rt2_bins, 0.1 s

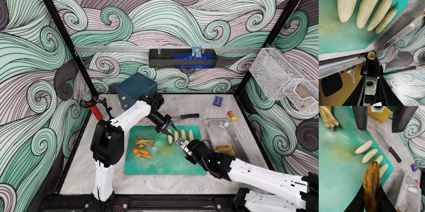R 254 -97 106, 71 21 -67, 63 -61 48, 25. L 295 -19 170, -35 -74 -58, 61 -65 46, 29. Camera -58 58 799, 65 0 -76, 0 -100 0

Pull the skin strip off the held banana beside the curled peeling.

0 128 128 128 128 128 128 191 128 128 128 128 128 128 176
